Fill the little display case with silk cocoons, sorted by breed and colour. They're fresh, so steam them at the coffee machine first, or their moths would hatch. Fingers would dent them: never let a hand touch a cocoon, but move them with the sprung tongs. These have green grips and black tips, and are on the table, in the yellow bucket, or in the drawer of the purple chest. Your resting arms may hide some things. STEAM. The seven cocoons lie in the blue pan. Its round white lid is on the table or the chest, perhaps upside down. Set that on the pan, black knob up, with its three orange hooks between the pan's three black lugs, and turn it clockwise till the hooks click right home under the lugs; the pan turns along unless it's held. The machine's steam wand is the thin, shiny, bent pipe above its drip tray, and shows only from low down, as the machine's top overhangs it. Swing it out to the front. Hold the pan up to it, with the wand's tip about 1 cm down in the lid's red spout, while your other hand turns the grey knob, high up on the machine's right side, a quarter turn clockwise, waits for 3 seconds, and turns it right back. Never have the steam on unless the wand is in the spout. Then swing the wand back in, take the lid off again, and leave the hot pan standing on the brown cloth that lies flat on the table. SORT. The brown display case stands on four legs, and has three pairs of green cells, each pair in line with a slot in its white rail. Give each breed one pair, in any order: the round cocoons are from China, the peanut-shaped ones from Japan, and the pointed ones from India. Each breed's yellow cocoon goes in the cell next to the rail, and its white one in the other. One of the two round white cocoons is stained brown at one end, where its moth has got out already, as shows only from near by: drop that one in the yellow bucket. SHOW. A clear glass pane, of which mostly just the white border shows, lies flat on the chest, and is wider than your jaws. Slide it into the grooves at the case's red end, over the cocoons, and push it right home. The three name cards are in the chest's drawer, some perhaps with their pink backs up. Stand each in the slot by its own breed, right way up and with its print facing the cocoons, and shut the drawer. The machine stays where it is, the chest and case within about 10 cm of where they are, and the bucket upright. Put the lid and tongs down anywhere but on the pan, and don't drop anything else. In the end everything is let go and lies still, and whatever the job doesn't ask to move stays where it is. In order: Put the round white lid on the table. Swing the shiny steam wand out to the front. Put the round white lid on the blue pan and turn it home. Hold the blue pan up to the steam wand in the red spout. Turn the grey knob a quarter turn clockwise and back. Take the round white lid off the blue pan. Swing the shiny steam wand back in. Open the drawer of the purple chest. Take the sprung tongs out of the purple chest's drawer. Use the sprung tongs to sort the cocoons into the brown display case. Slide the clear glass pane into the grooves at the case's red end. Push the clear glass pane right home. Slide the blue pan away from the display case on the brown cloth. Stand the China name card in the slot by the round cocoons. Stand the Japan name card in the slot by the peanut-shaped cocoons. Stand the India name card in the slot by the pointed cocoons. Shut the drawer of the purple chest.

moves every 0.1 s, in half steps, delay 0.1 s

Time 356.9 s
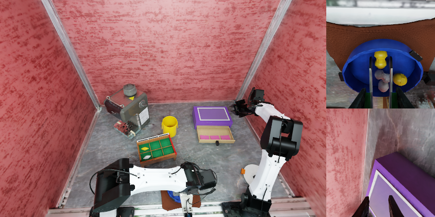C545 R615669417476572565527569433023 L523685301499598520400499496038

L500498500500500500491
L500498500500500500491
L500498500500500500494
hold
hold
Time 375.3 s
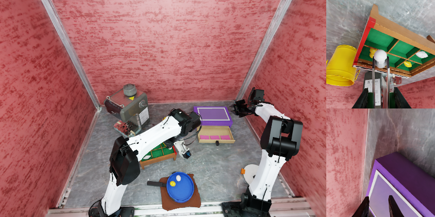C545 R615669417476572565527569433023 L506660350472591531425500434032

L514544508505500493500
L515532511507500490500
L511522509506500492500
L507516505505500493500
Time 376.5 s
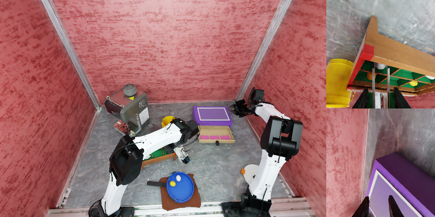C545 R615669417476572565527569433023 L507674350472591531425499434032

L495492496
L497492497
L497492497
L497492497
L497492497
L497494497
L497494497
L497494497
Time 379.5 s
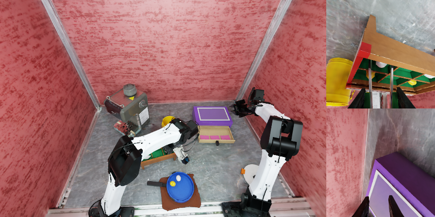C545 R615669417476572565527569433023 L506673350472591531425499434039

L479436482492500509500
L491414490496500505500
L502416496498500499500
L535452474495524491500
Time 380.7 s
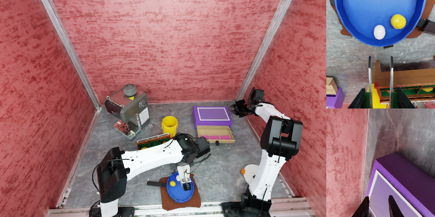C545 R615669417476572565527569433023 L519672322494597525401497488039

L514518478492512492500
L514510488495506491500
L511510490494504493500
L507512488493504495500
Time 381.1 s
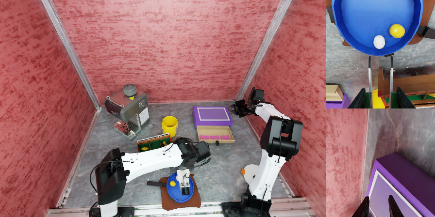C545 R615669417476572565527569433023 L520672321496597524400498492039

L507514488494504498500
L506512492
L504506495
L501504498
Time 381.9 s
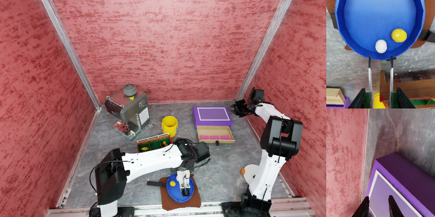C545 R615669417476572565527569433023 L521674320498598522400500493039

L505516504502500496500
L508530506502500494500
L508530506
L511526505
L511522505
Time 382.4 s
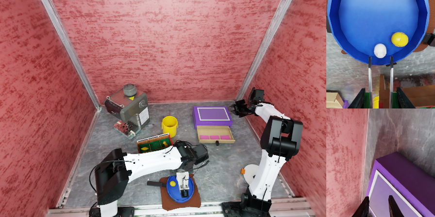C545 R615669417476572565527569433023 L521678320499598522400501494039

L507520503
L504520502
L506518502
L502522501499500502500
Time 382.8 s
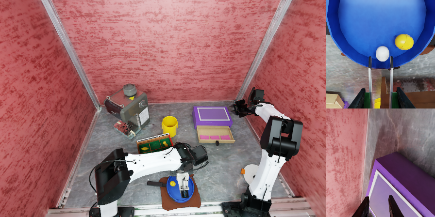C545 R615669417476572565527569433023 L521681320500597523400502494039

L504516502
L500518500
L496524498
L494524498498500506500
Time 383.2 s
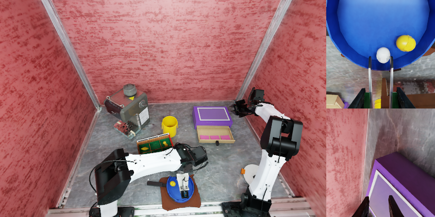C545 R615669417476572565527569433023 L521682320501597523400502494039

L498518499
L502512501
L502512501
L502512501
L502512501
L502512501
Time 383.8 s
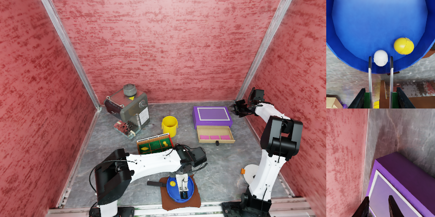C545 R615669417476572565527569433023 L520683320500597522400501494039

L502510501
L504504502
L504498502
L504496502
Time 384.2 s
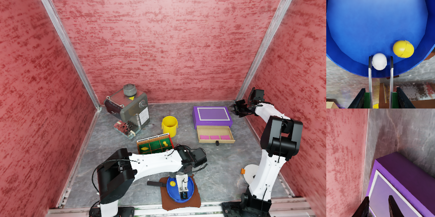C545 R615669417476572565527569433023 L520685320498598522400499494039

L504496502
L504498502
hold
hold
hold
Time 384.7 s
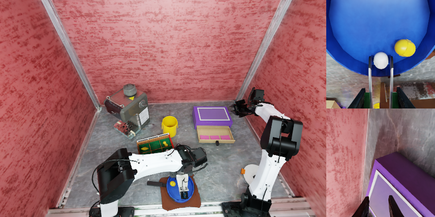C545 R615669417476572565527569433023 L521685320498598522400500494039

L500500500500500500493
L500500500500500500493
L500500500500500500495
hold
hold
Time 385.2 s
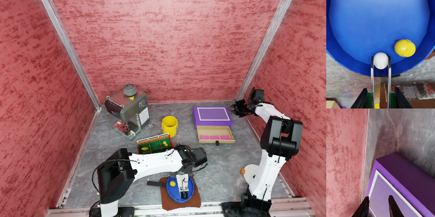C545 R615669417476572565527569433023 L521685320498598522400500494035

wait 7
L489476495498500504500
L478452491496500509500
L480426491497500507500
L482412492498500506500
L475416507499490502500
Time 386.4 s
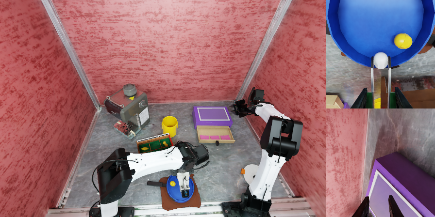C545 R615669417476572565527569433023 L522677320498598522400499494035

L466424518500482500500
L437426551502460496500
L415422581502442490500
L391420597505430489500
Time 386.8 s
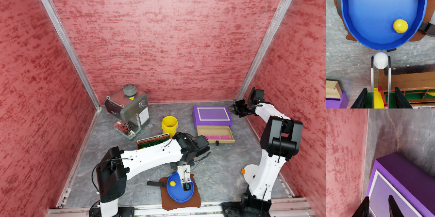C545 R615669417476572565527569433023 L517668328497598522402501480035

L380420597507428490500
L377448573501434498500
L376474556495440507500
L397494532492454509500
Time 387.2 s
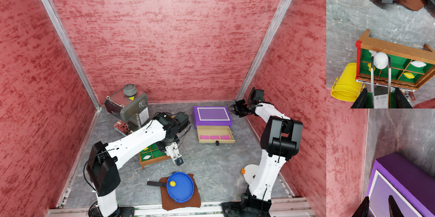C545 R615669417476572565527569433023 L500660345493597521416505446035

L419500517493466510500
L453500504495482507500
L473500497498490506500
L483498495498494506500
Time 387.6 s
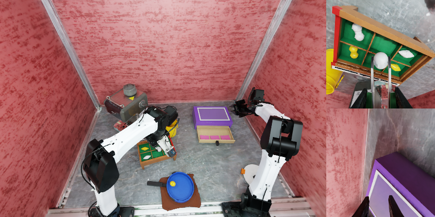C545 R615669417476572565527569433023 L492660348488598518423502436035

L483498495498494506500
L485498496498496506500
L485500496498496504500
L488500497
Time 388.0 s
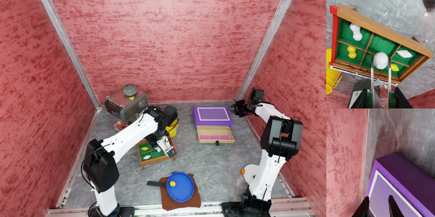C545 R615669417476572565527569433023 L491660347487598517424501436035

L490500498
L493498497
L494498498
L496500498
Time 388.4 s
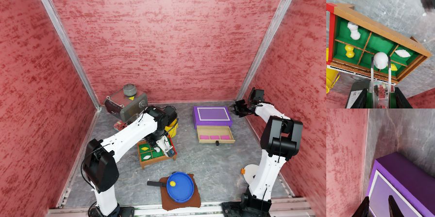C545 R615669417476572565527569433023 L490660347486598516424500435035

hold
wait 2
L504522506503500497500
L508538512506500496500
L512542518509500493500
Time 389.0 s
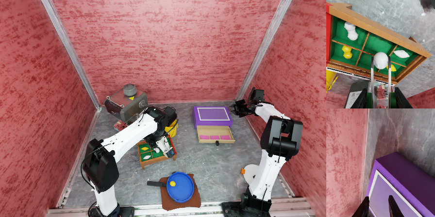C545 R615669417476572565527569433023 L489664346485598514424498434035

L515532522510500491500
L514524519510500491500
L511518516508500492500
L509516510507500494500
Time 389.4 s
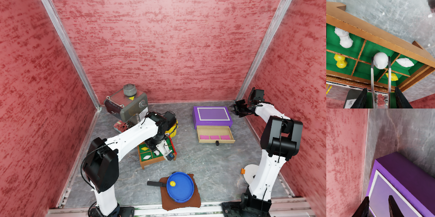C545 R615669417476572565527569433023 L489670347485598515425499434035

L510506511507500494500
L508504508506502496500
L507504505503502497500
L504510502
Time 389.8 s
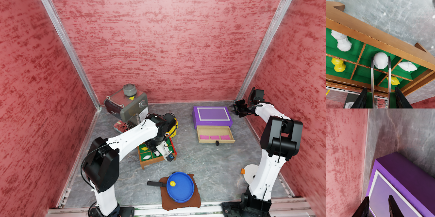C545 R615669417476572565527569433023 L489672347485598516425499434035

L502510501
L504508502501500498500
L507500505
L508496508
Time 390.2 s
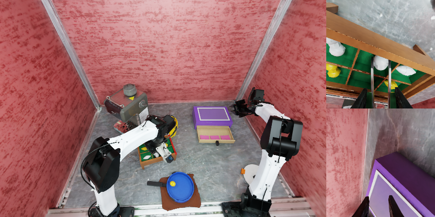C545 R615669417476572565527569433023 L488674346484598514425498434035

L508496508
L508496508
L508496508
L508496508
L508496506
L507496505
L505496504
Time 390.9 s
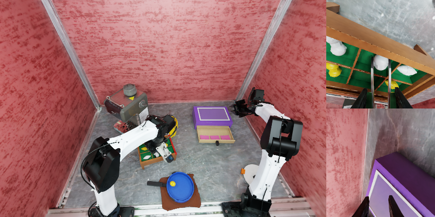C545 R615669417476572565527569433023 L489674347485598515425499434035

L506496502
L502498501
hold
hold
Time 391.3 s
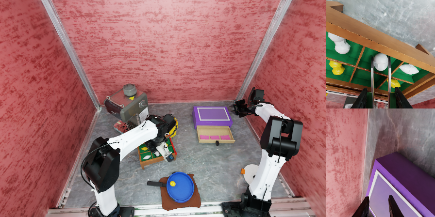C545 R615669417476572565527569433023 L489673347485598516425500434035

hold
L500500500500502500505
L500500500500502500505
hold
hold
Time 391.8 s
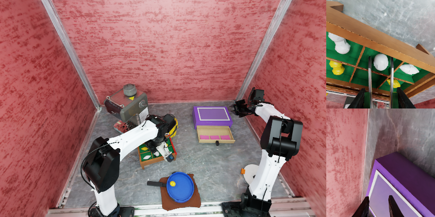C545 R615669417476572565527569433023 L489673347485598516425500434040

hold
hold
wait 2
L490472487496500505500
L482444477492500508500
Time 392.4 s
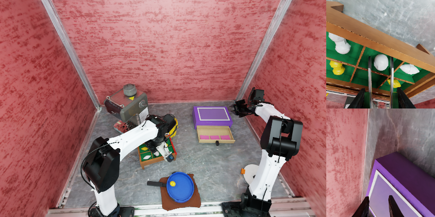C545 R615669417476572565527569433023 L489673347485598516425500434040

L490416487497500503500
L501406498501500498500
L518432477501484492500
L531462452497468486500
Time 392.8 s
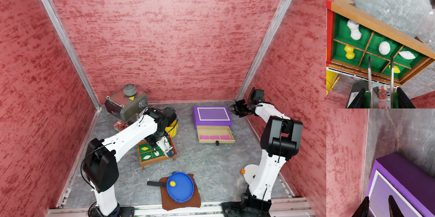C545 R615669417476572565527569433023 L491659349489597520425505434040

L555502413491448481500
L583518388490434472500
L579542366486426477500
L566562361483422484500
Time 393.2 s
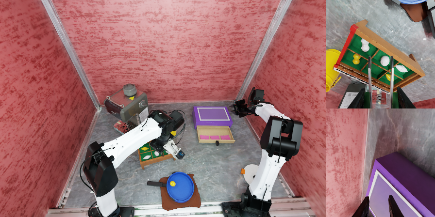C545 R615669417476572565527569433023 L501661335493599515442508419040

L544570371485428494500
L530568380487436499500
L516552407490454502500
L507536429493468501500
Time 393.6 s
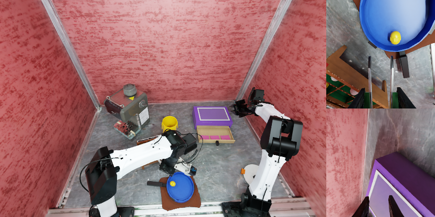C545 R615669417476572565527569433023 L507672315489599506465502406040

L503518458496480500500
L499508478498486499500
L498502488498490499500
L498500490498494499500
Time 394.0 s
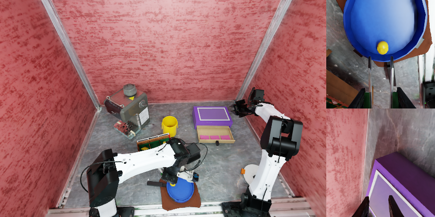C545 R615669417476572565527569433023 L507674311488599504472501404040

L498500490
L498500488
L498502490
L496502494
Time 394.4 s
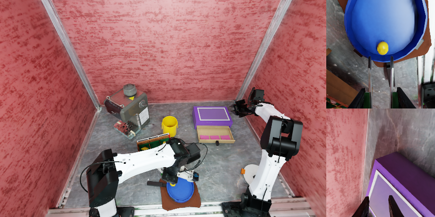C545 R615669417476572565527569433023 L507674311489599504474501404040

L497502497
hold
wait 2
L504510500504508511500
L509520499508518523500
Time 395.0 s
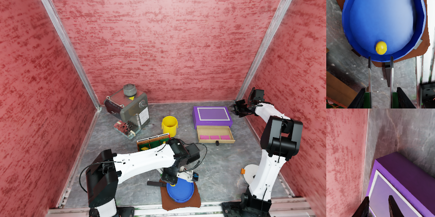C545 R615669417476572565527569433023 L507675310488599503474500404040

L508520501508516523500
L503518508507510518500
L498522514506504511500
L499524517506502507500
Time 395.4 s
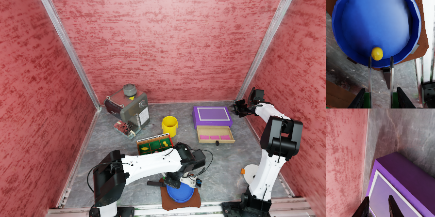C545 R615669417476572565527569433023 L509677308483598506467500405040

L503528514505502504500
L501534513504502506500
L499536513503502508500
L497536512501502507500
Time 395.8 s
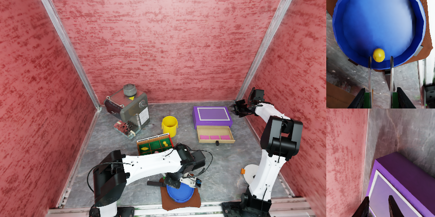C545 R615669417476572565527569433023 L510679308484598507467502406040

L495534511501502507500
L494532508501502509500
L492532508501502509500
L492530508501502509500
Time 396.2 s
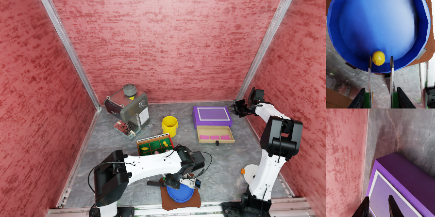C545 R615669417476572565527569433023 L509681308484598507467501406040

L492526508501502509500
L496522509501502509500
L496518509501502509500
L496518509501502509500
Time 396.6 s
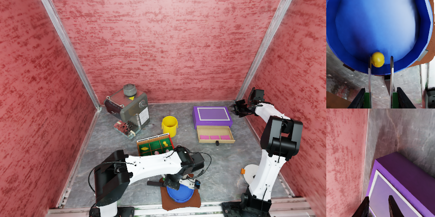C545 R615669417476572565527569433023 L509682308483598507467501406040

L496516509501502507500
L496512509501502507500
L499506508
L499502506
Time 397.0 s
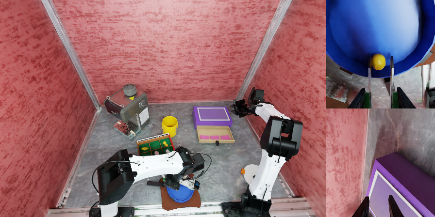C545 R615669417476572565527569433023 L508685309479598507466500406040

L500498504
L500496504
L501496503
L502496501
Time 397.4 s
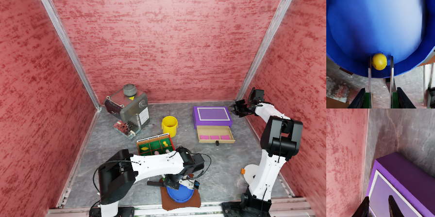C545 R615669417476572565527569433023 L508685309479597507466500406040

hold
hold
hold
hold
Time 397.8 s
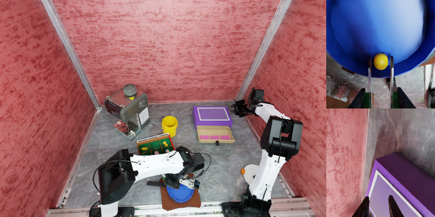C545 R615669417476572565527569433023 L508685310479598508466500406040

L498500499500500500492
L498500499500500500492
L498500499500500500495
hold
hold
